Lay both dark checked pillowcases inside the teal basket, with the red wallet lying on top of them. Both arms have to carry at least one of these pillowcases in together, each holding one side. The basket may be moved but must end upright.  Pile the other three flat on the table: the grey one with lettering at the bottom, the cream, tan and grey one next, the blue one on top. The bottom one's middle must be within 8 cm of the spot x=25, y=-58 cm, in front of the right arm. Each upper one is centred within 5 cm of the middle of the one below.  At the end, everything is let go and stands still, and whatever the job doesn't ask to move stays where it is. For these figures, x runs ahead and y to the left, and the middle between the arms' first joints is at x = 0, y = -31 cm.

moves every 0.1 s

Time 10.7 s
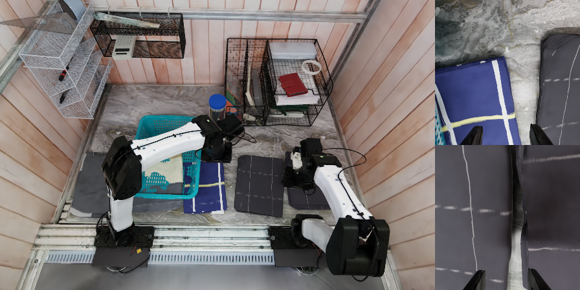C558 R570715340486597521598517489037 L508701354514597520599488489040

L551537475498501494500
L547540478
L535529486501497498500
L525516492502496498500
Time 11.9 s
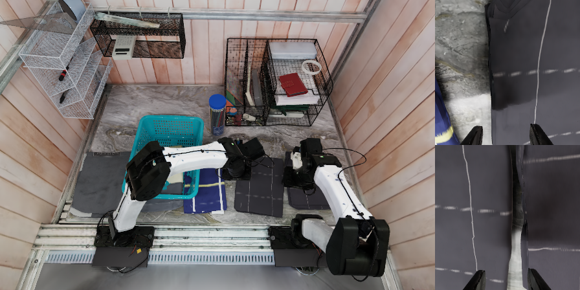C558 R570715340486597521598517489037 L525716346519597518598483489040

L495498501
L496498501
L498498501
L500498500
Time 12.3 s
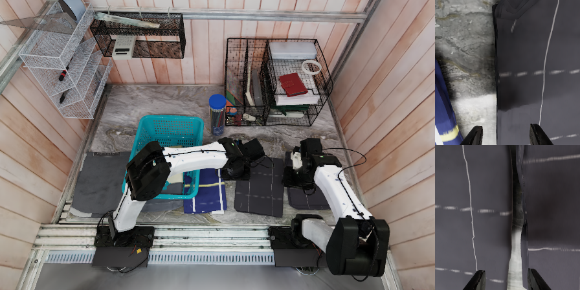C558 R570715340486597521598517489037 L524716346517597519598485489040

L500497500
L501497500
L501498500
L501498500
L501498500
L501498500
L501498500
L501498500
L501498500
L501498500
L501498500
L501498500
L501498500
R496506502500501500495 L503502499
R492512503500501500495 L505506497
R489524504500502500493 L506515496
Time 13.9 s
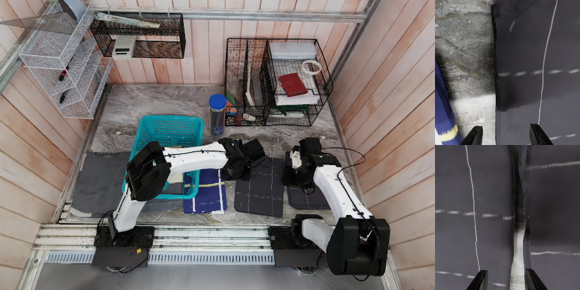C558 R569715342485596523598518488033 L524716346517597519598485489040

R487535501499502500495 L507525495500501500500
R491537499 L504532496
R495530501 L499538497
R498521503 L497539498498500504500
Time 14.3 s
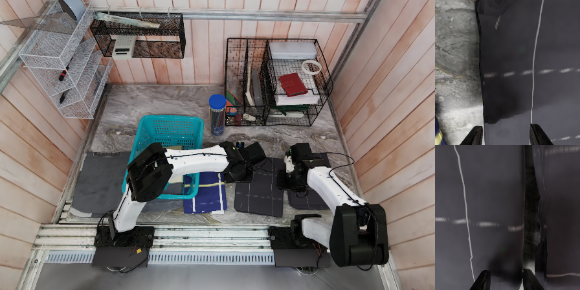C558 R566724342485597521598518487028 L527719345521596520598481488040

R499517502 L496538498498500504500
R499515499 L495533498498500504500
R499514497 L495529498498500504500
R499512495498499500472 L495526497498500504460
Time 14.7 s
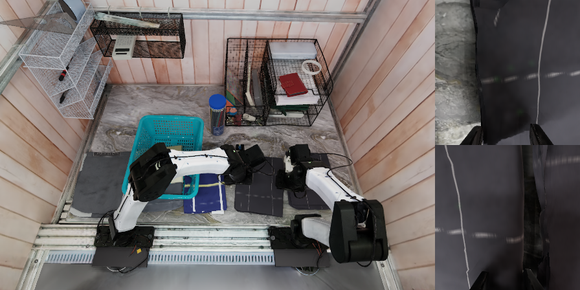C558 R566726343485596524597518487028 L528722345521596520597481488040

R499511494498499500472 L494524497498500504460
R499511491497499500490 L494523497498500504482
R498511490496499500492 L495523496497500504500
R498510490496499500492 L494523496497500504500
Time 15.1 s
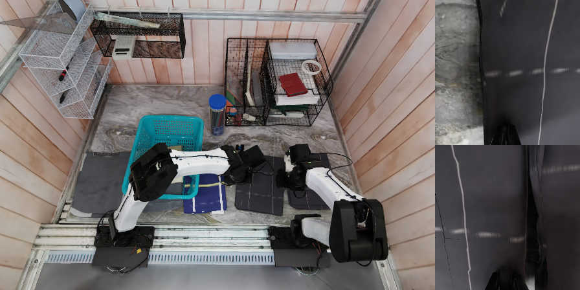C558 R567726345486596525598517487009 L528723346521595521597481488000

R498510490496499500492 L493521496497500504500
R499510490496499500492 L494514496498500503500
R499509490496499500492 L494512496498500503500
R499509490496499500492 L494511496498500503500
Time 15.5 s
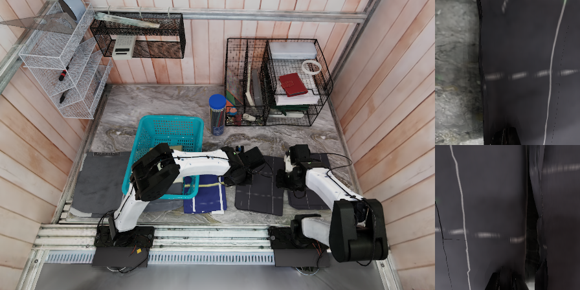C558 R567727345486596526598517487009 L528725345521596521598482488000

R498509490496499500492 L494511496498500503500
R498508490496499500492 L494511496497500503500
R498508490496499500492 L494511496497500503500
R499508490496499500492 L494510496498500503500
R499508490496499500492 L494510496498500503500
R498508490496499500492 L494511496498500503520
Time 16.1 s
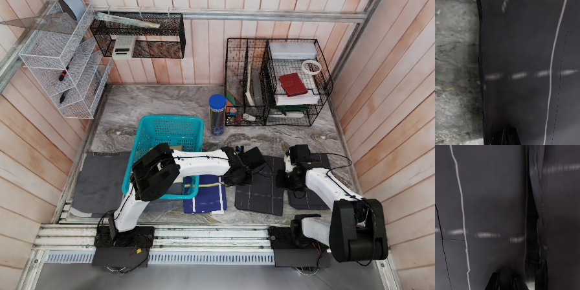C558 R567727345487596526598517487009 L528725345521596521598482488000

R498508490496499500492 L494510496497500503520
R499508490495499500492 L493511496497500504515
R499508490495499500492 L488512496497500506500
R499507490495499500492 L489512495497500506500
R499507490496500500492 L489511495497500506500
R499507490496500500492 L491501496498500505500
R499507490496499500492 L493492498499500504500
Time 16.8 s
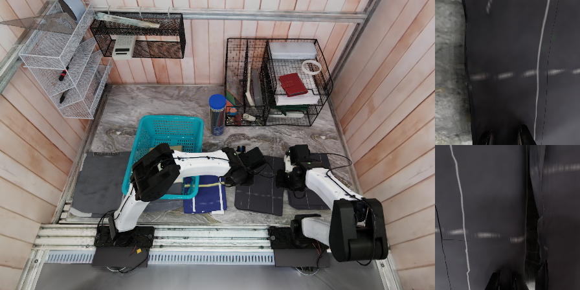C558 R567727345486596526598517487009 L530725345524595521597479487019

R499507490496499500492 L494475498499500503506
R499507489495499500492 L495460499499500501506
R500507489495500500492 L495451500500500501507
R501508489495500499492 L495445500500500500505
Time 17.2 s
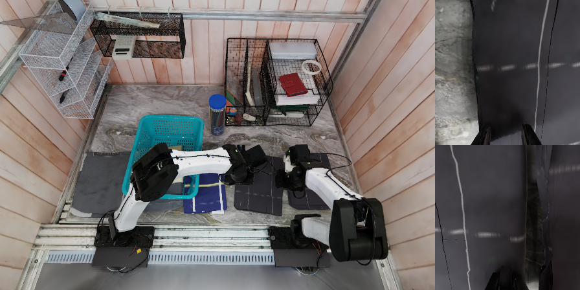C558 R566727345485595526597519487009 L527721344517597518598485488027

R501507489495500499492 L497452500501500499500
R501507489495500499492 L499459501501500498500
R501507489495500499492 L501466501502500497500
R501507489495500499492 L504468503503500495500
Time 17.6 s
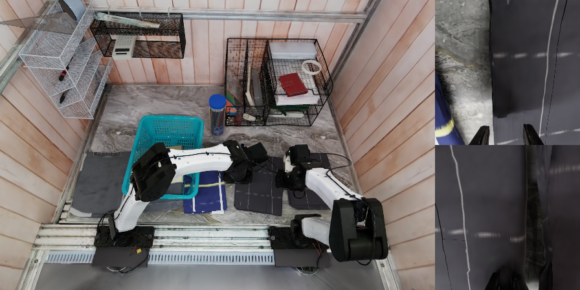C558 R566727345485595526597519487009 L525718343512598516599490488028

R501507489495500499492 L508468505504500493500
R501507489495500499492 L510468507504500492500
R501507489495500499492 L511468508504499492500
R501507489495500499492 L511468508504500492500
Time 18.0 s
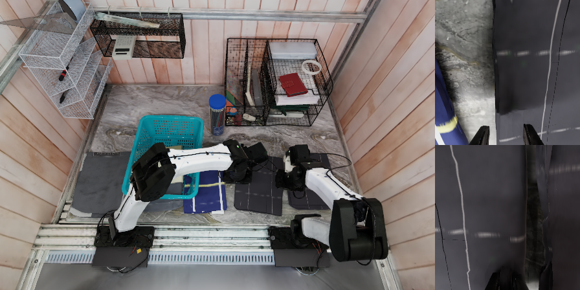C558 R566727345485595526597519487009 L525717343512598516599490488028

R501507489495500499492 L511470506504500492500
R501507489495500499492 L507478504503500494500
R501507489495500499492 L503488502502500497500
R501507489495500499492 L501498501
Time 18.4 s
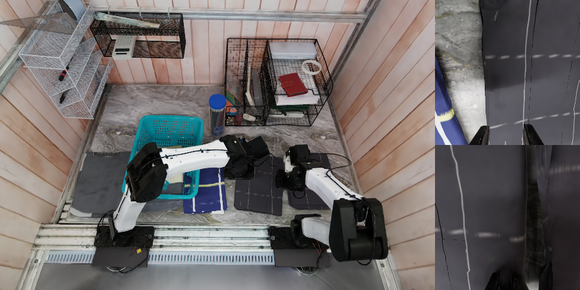C558 R566727345485595526597519487009 L527710344518597519598484488028

R501507489495500499492 L500504500
R501507489495500499492 L499504501
R501507489495500499492 L500503501
R501507489495500499492 L500503501
R501507489495500499492 L500503500
R501507489495500499492 L500503501
R501507489495500499492 L500503501
R501507489495500499492 L500503501
R501507489495500499492 L500503500
R501507489495500499492 L499504500
R501507489495500499492 L499504500
R501507489495500499492 L499503500
R501507489495500499492 L499503500
R501507489495500499492 L499503500
R501507489495500499492 L500503500
R501507489495500499492 L500502499
R501507489495500499492
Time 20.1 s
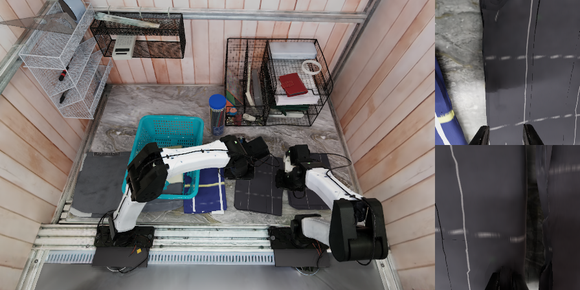C558 R566727345485595526597519487009 L527710344517597519598485488028

R501507489495500499492
R501507489495500499492
R501507489495500499492 L500507502
R501507489495500499492 L500514504
R501507489495500499492 L500527506500500500507
R501507489495500499492 L499539507500501500507
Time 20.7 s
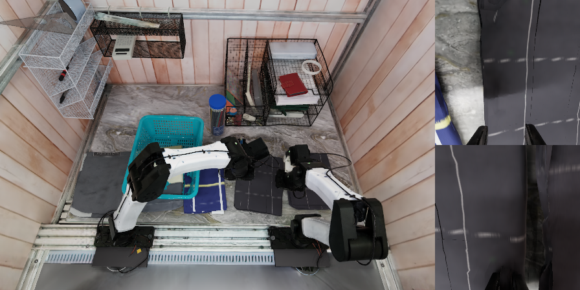C558 R566727345485595526597519487009 L527714345517597519598485488033

R501507489495500499492 L498541507500501500505
R501507489495500499492 L501536506
R501507489495500499492 L504525504
R501507489495500499492 L505518503501501497500
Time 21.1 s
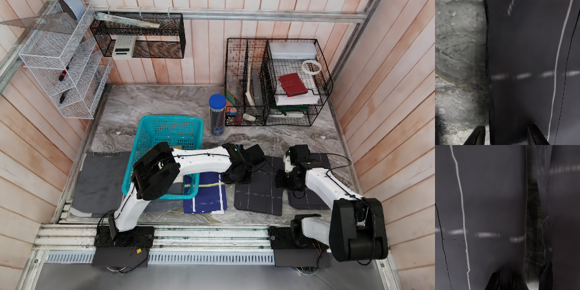C558 R566727345485595526597519487009 L526725346516597519598486488035

R501507489495500499492 L504515502
R501507489495500499492 L502515501
R501507489495500499492 L500515500
R501507489495500499492 L499514499
